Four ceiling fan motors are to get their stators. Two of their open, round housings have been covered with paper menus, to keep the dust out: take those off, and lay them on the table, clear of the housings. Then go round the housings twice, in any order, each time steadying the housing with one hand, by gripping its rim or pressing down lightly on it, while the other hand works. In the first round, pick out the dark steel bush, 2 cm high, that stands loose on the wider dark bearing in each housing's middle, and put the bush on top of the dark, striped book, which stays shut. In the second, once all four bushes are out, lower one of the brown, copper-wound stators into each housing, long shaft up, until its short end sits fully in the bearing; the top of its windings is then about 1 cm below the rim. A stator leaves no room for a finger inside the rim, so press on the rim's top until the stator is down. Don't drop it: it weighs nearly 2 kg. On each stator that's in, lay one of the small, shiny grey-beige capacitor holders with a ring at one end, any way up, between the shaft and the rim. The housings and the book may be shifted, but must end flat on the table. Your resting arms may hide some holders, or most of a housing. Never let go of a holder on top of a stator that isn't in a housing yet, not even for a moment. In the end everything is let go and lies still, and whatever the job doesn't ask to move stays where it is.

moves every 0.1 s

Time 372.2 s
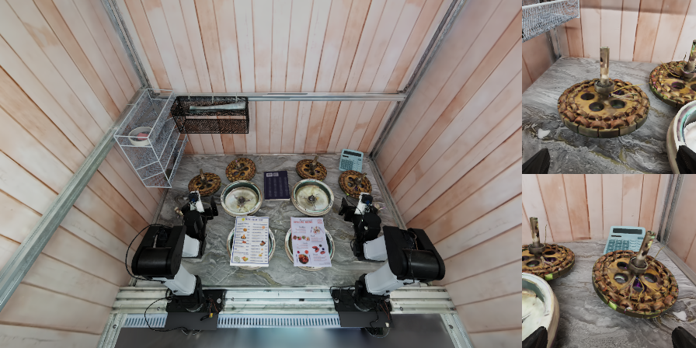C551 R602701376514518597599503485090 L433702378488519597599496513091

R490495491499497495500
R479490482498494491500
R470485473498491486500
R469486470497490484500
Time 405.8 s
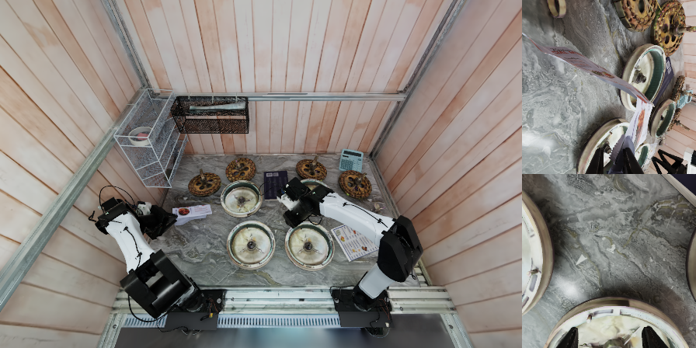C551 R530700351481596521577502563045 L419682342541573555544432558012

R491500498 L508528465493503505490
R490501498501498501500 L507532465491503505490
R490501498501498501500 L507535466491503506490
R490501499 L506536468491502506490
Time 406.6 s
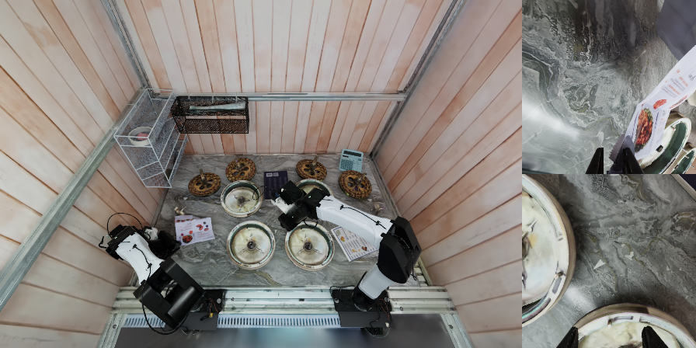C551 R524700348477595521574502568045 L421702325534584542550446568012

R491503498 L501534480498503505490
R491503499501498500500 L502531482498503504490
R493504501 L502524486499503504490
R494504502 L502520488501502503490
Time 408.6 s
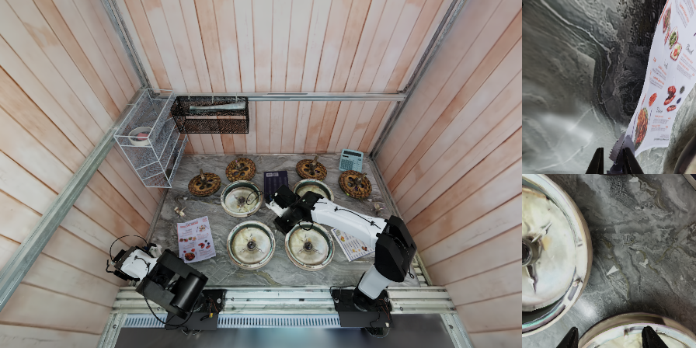C551 R519701346477595522570501571045 L421719314531586540554450567012

L503499501
L503499501
L502499500
hold
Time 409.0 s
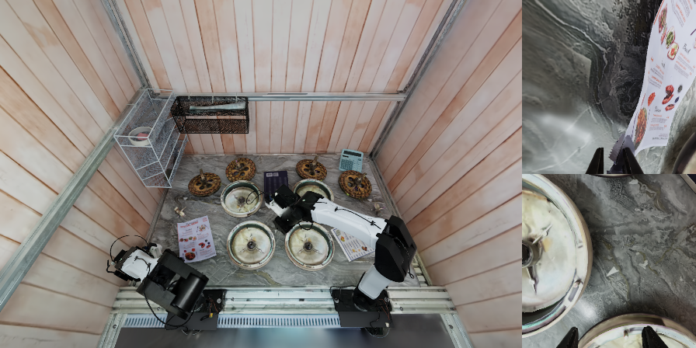C551 R519701346476595522571501571045 L421719315532586541554449566012

hold
hold
R496500497500498501500 L501500499499500500519
R491501495500497501500 L501500499499500500519
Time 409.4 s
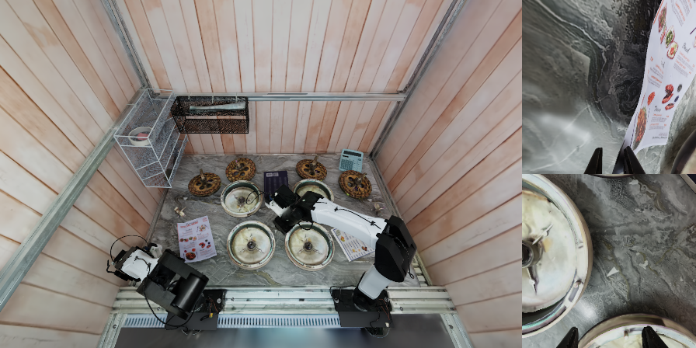C551 R519701346476595522570501571045 L421719315532586540554448567021

R487501493501496501500 L496490495499499500516
R486501492501495501500 L493480490
R486501493501496501500 L488466487
R487500495501496501500 L486457486
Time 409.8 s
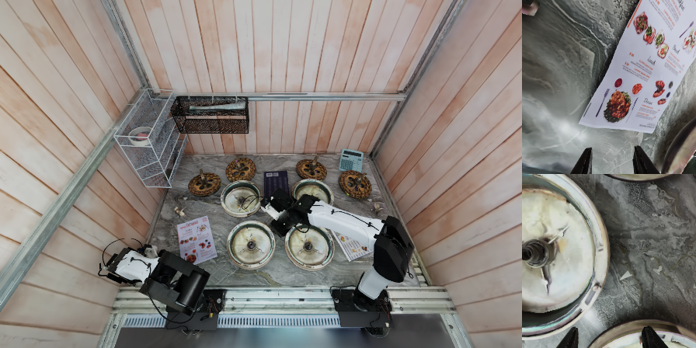C551 R515701343474594521567501575045 L419713312531585542551448568028

R490499497501497501500 L492465488499504501500
R490499497501497501500 L504473498499508502500
R489499496501497501500 L512479508500511504500
R486499495502496501500 L517482518502514508500
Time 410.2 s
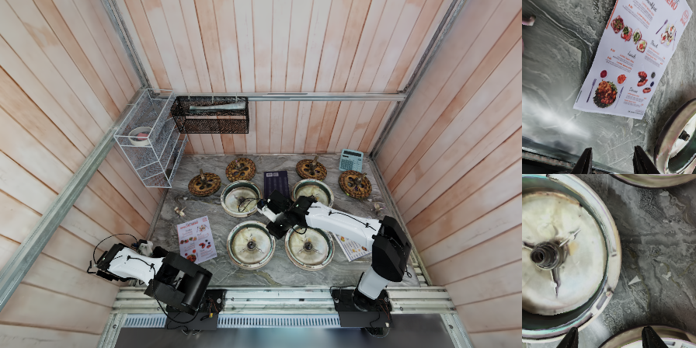C551 R512701342473594521564501576045 L419705312531585542555448565028

R485500495502495501500 L519483524505513511500
R486500495502496501500 L523487527506512512500
R486499496502496501500 L524490529508510513500
R486499495502496501500 L528494527509509513500
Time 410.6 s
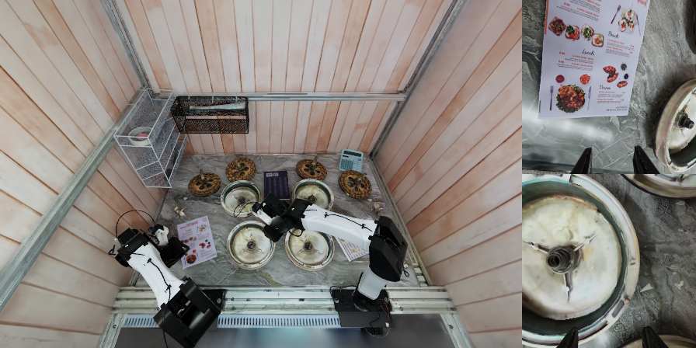C551 R507702339471594521561501580045 L430700320529586541576453545028

R485499495502495501500 L529497525510507513500
R490499497501497501500 L514498518507501510500
R490500498501497501500 L513497517508500511471
R490501498501496501500 L515497518509500513471
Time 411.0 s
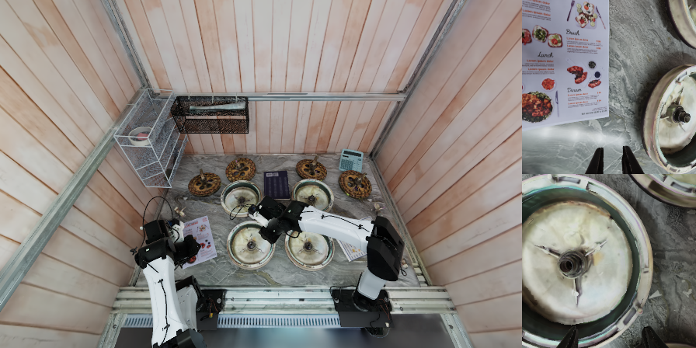C551 R504702338470593520558501581045 L442700322528586543585457531006

R490500498501496501500 L514498516508501512488
R489501496502496501500 L515495516511499513500
R488501496502495501500 L516494518513496514500
R490501496502496501500 L515495517512498511500
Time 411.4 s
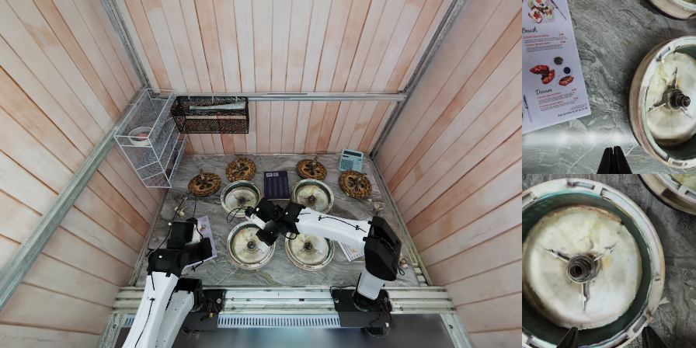C551 R501702336469593520556501583045 L451701321525586544592465517000

R490502497501496501500 L516492517515495511500
R490503497501495501500 L516491519517493511500
R491503498501496501500 L518490516516496509500
R489504497502495501500 L519490516518494508500
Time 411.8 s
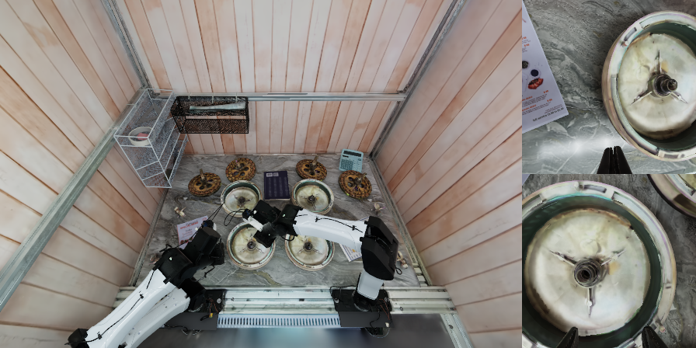C551 R499703335468593520554501584045 L461702320522585548597475502000

R488505496502495501500 L521491516520493509500
R490504497501495501500 L520491513518496507500
R491505497501495501500 L522491511520496505500
R490506497501495501500 L523490508523497504500
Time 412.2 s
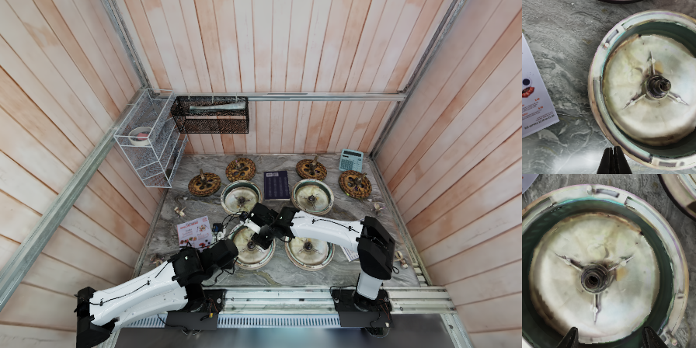C551 R497705334467592519551500586045 L467702319516583554599484495000

R491505497501495501500 L522491506520499502500
R491507496501495501500 L520493504520499501500
R492506496501495501500 L517493505520498498500
R492506496501495501500 L521493499520502499500
